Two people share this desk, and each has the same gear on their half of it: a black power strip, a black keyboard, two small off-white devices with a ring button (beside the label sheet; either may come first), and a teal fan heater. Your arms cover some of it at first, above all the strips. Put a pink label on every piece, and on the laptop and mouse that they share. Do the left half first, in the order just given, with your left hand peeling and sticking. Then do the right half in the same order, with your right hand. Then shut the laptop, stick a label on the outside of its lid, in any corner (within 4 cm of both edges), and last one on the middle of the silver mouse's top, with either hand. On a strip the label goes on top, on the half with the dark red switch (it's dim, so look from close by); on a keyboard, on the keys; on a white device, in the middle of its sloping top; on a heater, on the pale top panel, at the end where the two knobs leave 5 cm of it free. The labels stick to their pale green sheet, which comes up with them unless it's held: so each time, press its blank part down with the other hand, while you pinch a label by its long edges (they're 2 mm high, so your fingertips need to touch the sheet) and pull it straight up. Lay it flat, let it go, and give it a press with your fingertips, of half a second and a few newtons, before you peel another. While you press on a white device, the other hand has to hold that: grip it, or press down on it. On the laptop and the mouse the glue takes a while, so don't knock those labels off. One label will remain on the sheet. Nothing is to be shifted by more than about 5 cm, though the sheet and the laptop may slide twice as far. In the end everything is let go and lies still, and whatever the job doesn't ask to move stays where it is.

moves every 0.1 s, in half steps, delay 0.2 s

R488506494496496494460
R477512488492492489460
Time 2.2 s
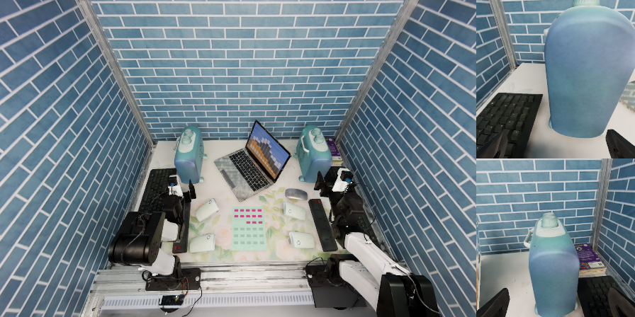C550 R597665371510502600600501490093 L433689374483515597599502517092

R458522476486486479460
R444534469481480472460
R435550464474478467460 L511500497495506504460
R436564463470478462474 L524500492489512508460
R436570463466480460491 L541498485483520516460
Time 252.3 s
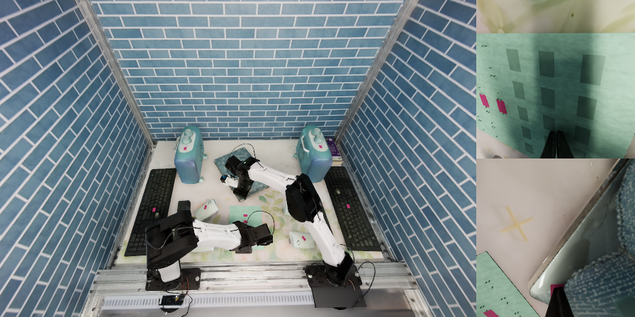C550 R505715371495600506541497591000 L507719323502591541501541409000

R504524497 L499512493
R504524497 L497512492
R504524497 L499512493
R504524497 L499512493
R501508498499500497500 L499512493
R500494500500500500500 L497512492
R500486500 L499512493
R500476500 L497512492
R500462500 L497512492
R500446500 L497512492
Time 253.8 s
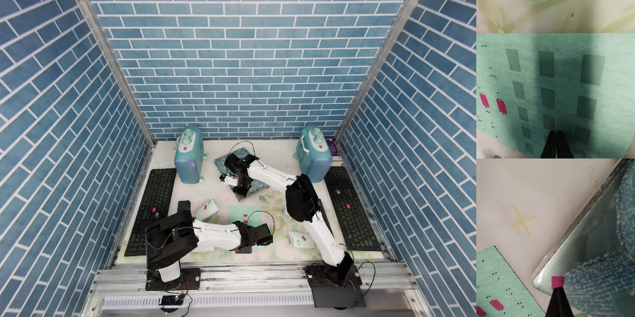C550 R506713370496600502537499593000 L507719323502591541501541409000

R494442425509464518525 L499512493
R486446457511474519518 L497512492
R488456467511476517500 L497512492
R490464472510478516500 L497512492
R493468465509480514500 L499512493
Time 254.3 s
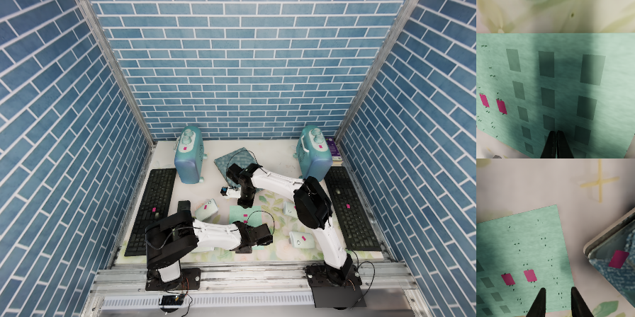C550 R508711355495600499519502598024 L507719323502591541501541409000

R490466468508480515500 L499512493
R488464476510482516500 L499512493
R489464483510486516500 L499512493
R489464487509488514500 L499512493
R488460492509490514500 L497512492
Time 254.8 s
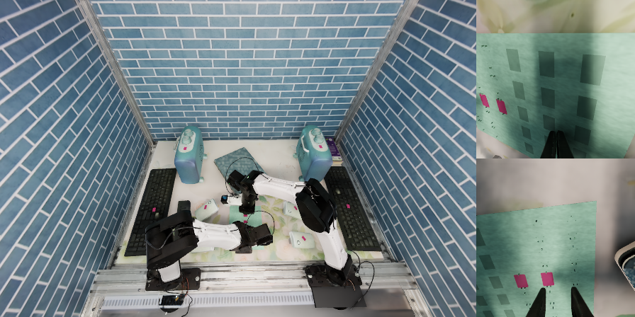C550 R509715349494600498510503600024 L507719323502591541501541409000

R488462494507490513500 L497512492
R489466495507490513500 L499512493
R491468495507490513500 L497512492
R494468495507492513500 L497512492
R491462495508494511500 L499512493
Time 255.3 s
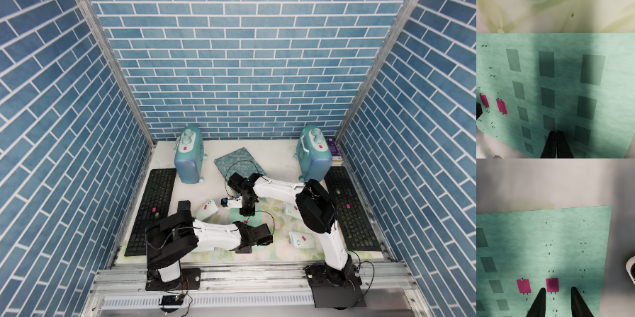C550 R509717348492600498505502600024 L507719323502591541501541409000

R489456499508494511500 L497512492
R488452501508496511500 L497512492
R491452500508496511500 L499512493
R491452500508498511500 L497512492
R491456500506498510500 L497512492
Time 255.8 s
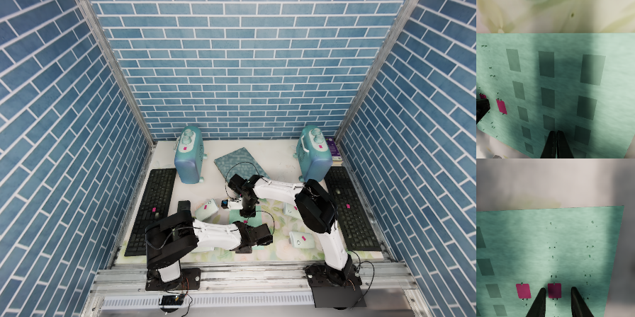C550 R509718348492600498502502600024 L507719323502591541501541409000

R494468499504498506500 L497512492
R499488497 L499512493
L497512492
L499512493
L499512493
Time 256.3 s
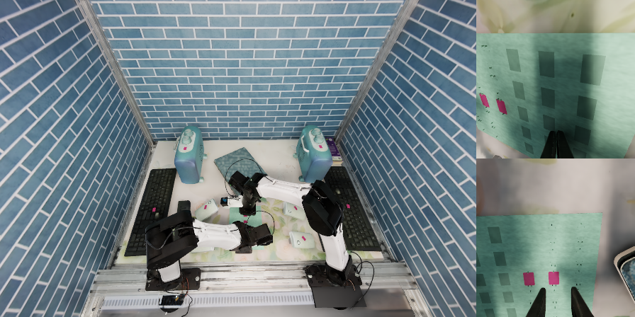C550 R508712348487599501501499600024 L507719323502591541501541409000

L497512492
L497512492
L497512492
L499512493
R500514496 L497512492
R503524490500498500500 L499512493
R504526488 L499512493
R502520492 L497512492
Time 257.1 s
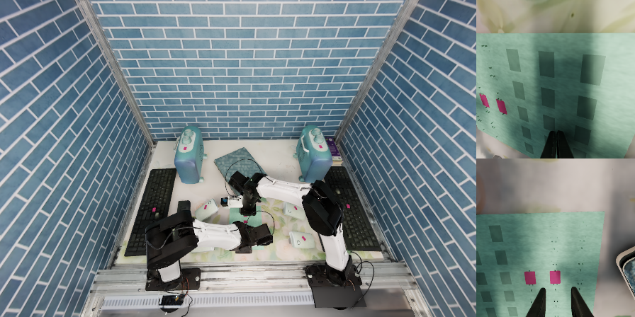C550 R509713347488599500501500600024 L507719323502591541501541409000

R496506503 L499512493
R495510506 L499512493
R498518504 L497512492
R498520504 L497512492
R501524503 L499512493
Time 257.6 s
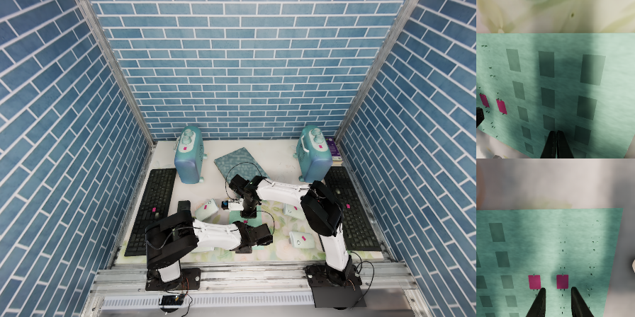C550 R509715346488599500500500600024 L507719323502591541501541409000

R498526504 L497514492
R499530502 L497512492
R502532501 L499512493
R502530501 L497512492
R503528499 L497512492
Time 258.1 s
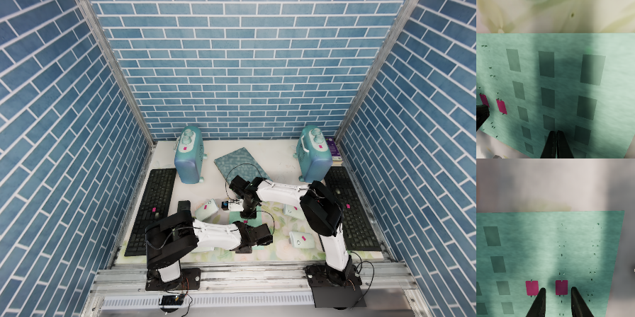C550 R508717346487599501500499600024 L507719323502591541501541409000

R503524499 L497512492
R504524500 L497512492
R504524500 L497512492
R504524500 L499512493
R505520498 L499512493
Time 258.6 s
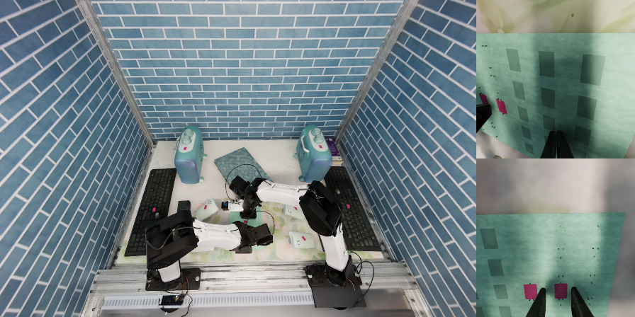C550 R508718346486599501500499600024 L507719323502591541501541409000

R503512499 L497512492
R503510499 L497512492
R503510499 L499512493
R503510499 L497512492
R503510499 L497512492
R503510499 L497512492
R503508499 L499512493
R503508499 L499512493
R503508499 L497512492
R503508499 L497512492
R503508499 L497512492
R503510499498500499494 L497520487490500502500
R503510499498500499494 L496526482488502501500
R503510499498500499490 L496530478486502502500
R503510499499500497493 L495536475483502502500
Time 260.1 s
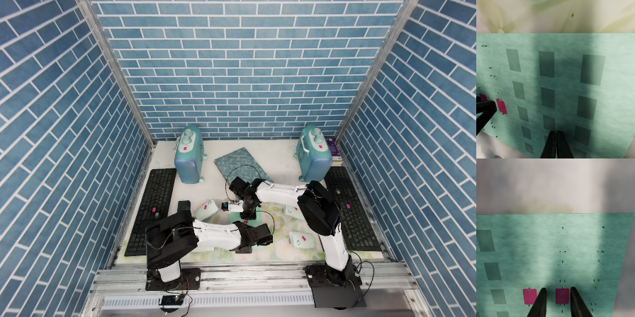C550 R508719346487599500500500600021 L507719323502591541501541409000

R504510502499500497483 L494540472480502503500
R504510500499500497486 L493544470480502503500
R501502503500500496490 L493548465478502504500
R495494504500500496490 L490550463476502503500
R495484506500500496490 L491550464476502503500
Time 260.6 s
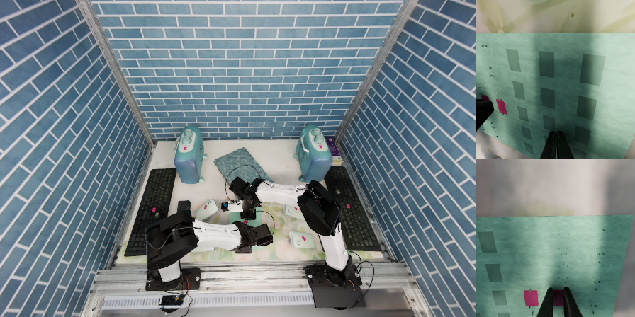C550 R508719346486599500500500600011 L507719323502591541501541409000

R494476508 L491550464476502503500
R495462506 L491550464476502503500
R496446507 L491550464476502503500
R497428505 L491550464476502503500
R496412507506500505490 L491550464476502503500
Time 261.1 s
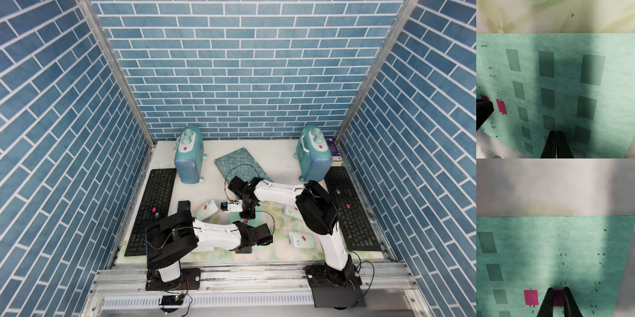C550 R508719346489599498500502600011 L507719323502591541501541409000

R511406513507496504490 L491550464476502503500
R527400518507492504490 L491550464476502503500
R544400529510488503490 L493542470480502503500
R560406540512486504490 L496532478486502502500
R573418542510484503490 L497522485490500502500
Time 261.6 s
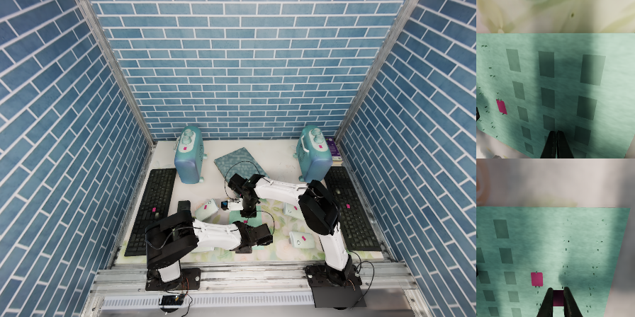C550 R511713346491600496497504600011 L507719323502591541501541409000

R578430540511482501490 L500512491493500501500
R583442531508480497490 L500514491493500501500
R582448529508478497490 L500514491493500501500
R582448529508478497490 L500514491493500501500
R583446531510478498490 L500514491493500501500
